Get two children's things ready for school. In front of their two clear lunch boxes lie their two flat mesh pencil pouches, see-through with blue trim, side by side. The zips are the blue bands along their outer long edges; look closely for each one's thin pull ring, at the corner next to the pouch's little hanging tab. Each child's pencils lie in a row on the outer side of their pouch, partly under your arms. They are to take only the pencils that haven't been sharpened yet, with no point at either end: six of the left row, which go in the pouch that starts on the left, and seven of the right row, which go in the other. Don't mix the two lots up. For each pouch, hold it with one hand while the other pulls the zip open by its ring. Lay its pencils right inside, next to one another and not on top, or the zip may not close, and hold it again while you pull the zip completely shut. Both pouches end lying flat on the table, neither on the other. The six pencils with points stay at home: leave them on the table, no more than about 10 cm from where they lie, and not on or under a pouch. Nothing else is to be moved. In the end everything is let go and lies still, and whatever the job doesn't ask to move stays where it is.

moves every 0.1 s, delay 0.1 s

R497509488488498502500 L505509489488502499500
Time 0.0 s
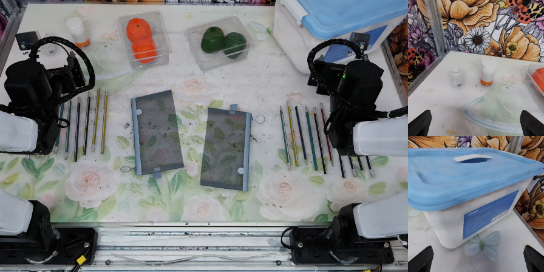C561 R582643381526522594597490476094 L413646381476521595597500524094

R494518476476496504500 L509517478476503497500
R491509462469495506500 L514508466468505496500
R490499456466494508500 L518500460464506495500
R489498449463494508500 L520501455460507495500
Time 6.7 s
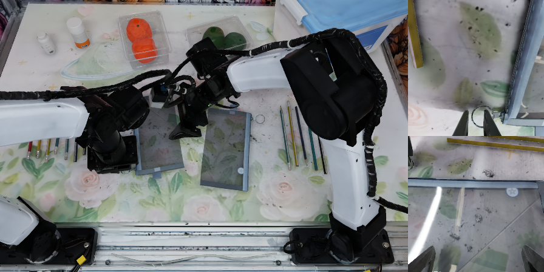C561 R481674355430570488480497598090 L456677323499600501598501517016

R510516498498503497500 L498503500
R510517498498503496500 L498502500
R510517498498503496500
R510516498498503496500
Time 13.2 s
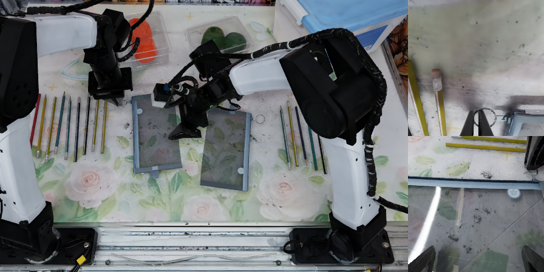C561 R481675355427567488481497598090 L447677370499600499599501517006

R509513497500500494500
R509513497500500493500 L500500499500500501514
R509513497500500493500 L500501497500500501511
R509503493498500492500 L500497495499500501508
R509493489497499491500 L507493492497500497500
R510484492498499492500 L510487492497502495500
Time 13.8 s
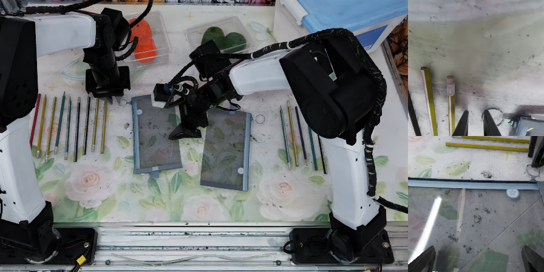C561 R481675355427567488482498598090 L444677372494600502598506517016

R512476496499499495500 L512482493498503494500
R516473494501499498500 L505482480499507493500
R518471491502500501500 L497484467500511493500
R518475491501501501500 L492493456497510493500
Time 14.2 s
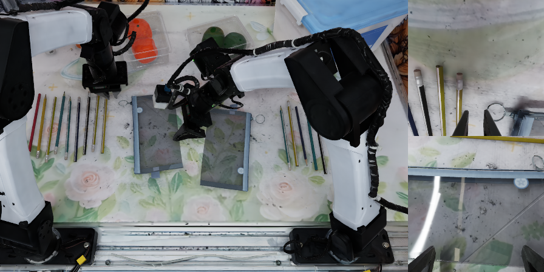C561 R485674354432572487480499598090 L442672372493600504598507516016

R513478493 L493502455495508494500
R500473501503500505500 L503507468494506493500
R494470504504500507500 L510508479495505493500
R493470505504500507500 L515506487496505492500
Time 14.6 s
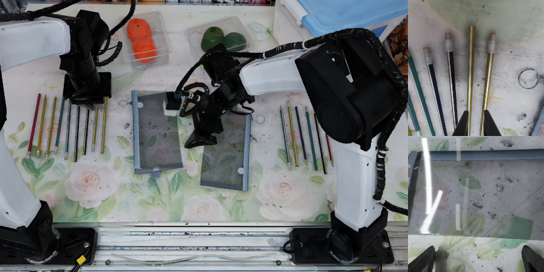C561 R491676350436576486482503598090 L436670362492600503599508512016

R492469505504500507500 L515505488497504492500
R492469505504500507500 L515505488496504492500
R492469506504499507500 L515505487496503492500
R491471506504499508500 L515504489497503493500
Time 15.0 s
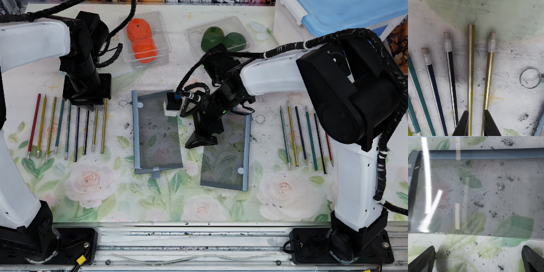C561 R492675350436576486482503598090 L436671361492600503599508511016

R491475506503499507500 L514502491497502494500
R492482505502499506500 L511500496498501495500
R493489504501499505500 L508499498499501496500
R495493503501500503500 L505499500
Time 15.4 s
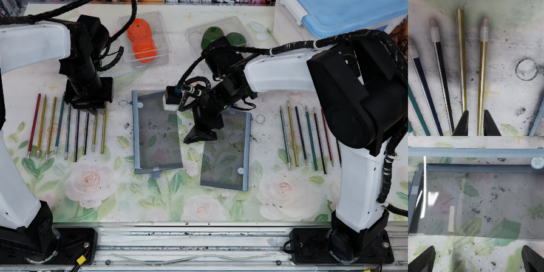C561 R491670351433574488482500598090 L438671359497600500599503510016

R496495503 L502499501
R497496503
R497497503
R498498502
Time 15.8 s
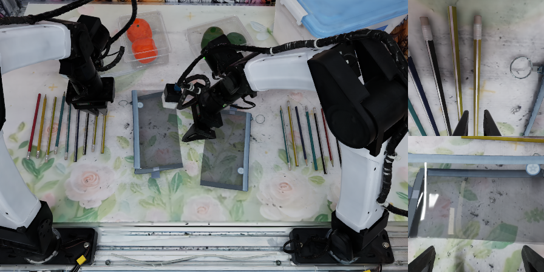C561 R490669351432572488482500598090 L439671359499600500600501509016

hold
hold
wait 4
R501506503501502501500 L501506503502500500500
R503510507503504502500 L503512504504501500500
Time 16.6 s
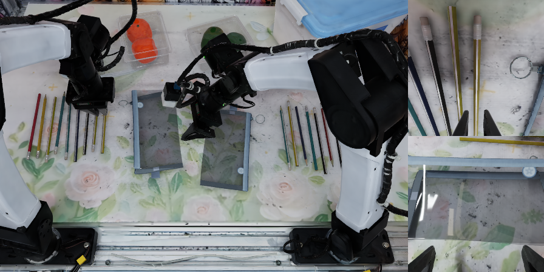C561 R489669352431572489482499598090 L439671359499600500600501509016

R503519503502503501500 L502517501
R505529498 L501521497500501500500
R503528495498501498500 L498519493497500501500
R501527492496500496500 L497518492496500501500
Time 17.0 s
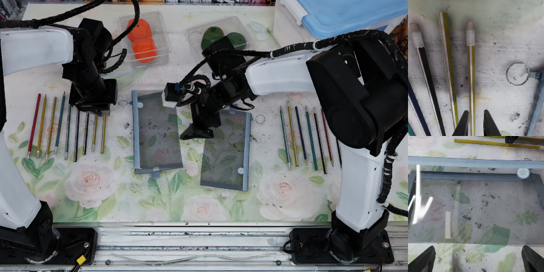C561 R489670353429570492484494599090 L440674360499600504600500508016

R502526492495500495500 L497517490495500501500
R505525492495500495500 L497517489495500501500
R504523493496500496500 L497516490495499501500
R504522493496500496500 L497516490495499501500
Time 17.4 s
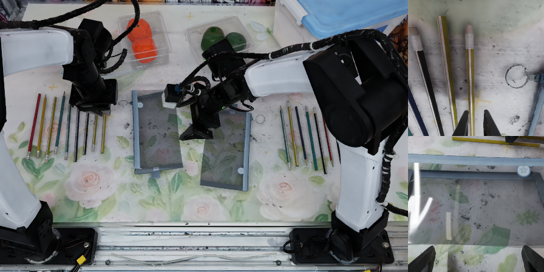C561 R488671353428569493484495599090 L440674361500600505600500508016

R504522493496500496500 L497515490495499501500
R505522492495500495500 L497515490495499501500
R504519493496500496500 L497513491495499501500
R504513494497500497500 L498508495497499501500
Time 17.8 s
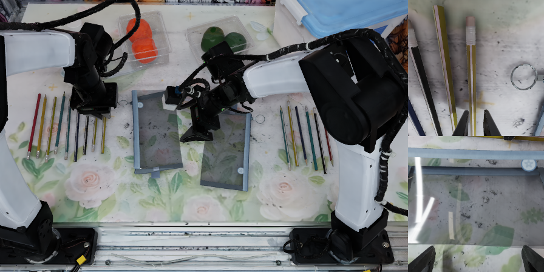C561 R489674353429570491484497599090 L440677359499600502600501508016

R503507496 L499502498
R502504497
R501502499
R501502499
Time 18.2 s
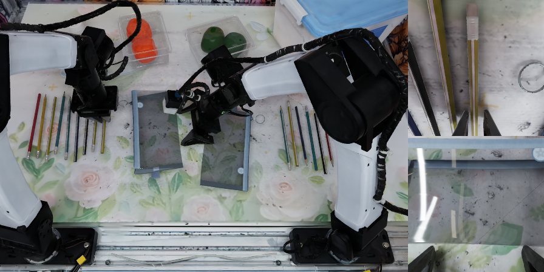C561 R489676352431571490484498599090 L440678358499600500600501508016

hold
hold
hold
hold
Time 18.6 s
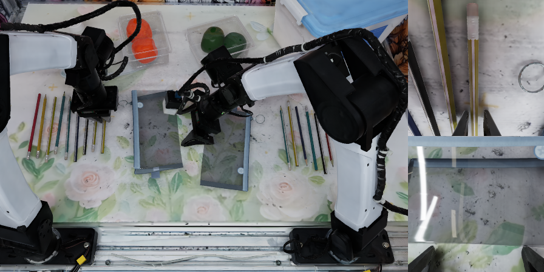C561 R489676351431572490484499599090 L440678358499600500600501508016

hold
hold
hold
L500499501500500500484
